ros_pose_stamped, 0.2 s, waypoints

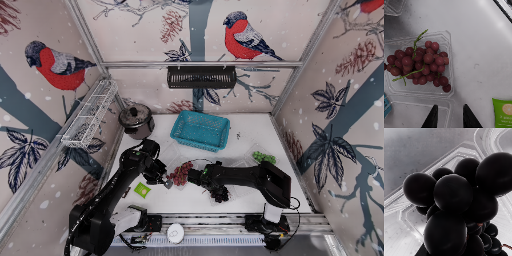R 172 -72 43, 27 -28 -92, -39 -91 17, 32. L 184 199 130, 7 -33 -94, -73 63 -27, 26. Camera -126 53 880, 64 0 -77, 0 -100 0
right_pose: {position: {x: 0.1725, y: -0.0721, z: 0.0425}, orientation: {x: 0.963, y: -0.183, z: 0.162, w: 0.117}}
right_gripper: {position: 0.0320}
left_pose: {position: {x: 0.1837, y: 0.1988, z: 0.1296}, orientation: {x: 0.399, y: -0.901, z: 0.166, w: 0.035}}
left_gripper: {position: 0.0256}

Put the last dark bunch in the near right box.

right_pose: {position: {x: 0.1758, y: -0.0705, z: 0.0443}, orientation: {x: 0.961, y: -0.184, z: 0.170, w: 0.115}}
right_gripper: {position: 0.0255}
left_pose: {position: {x: 0.1837, y: 0.1986, z: 0.1296}, orientation: {x: 0.398, y: -0.901, z: 0.166, w: 0.035}}
left_gripper: {position: 0.0258}
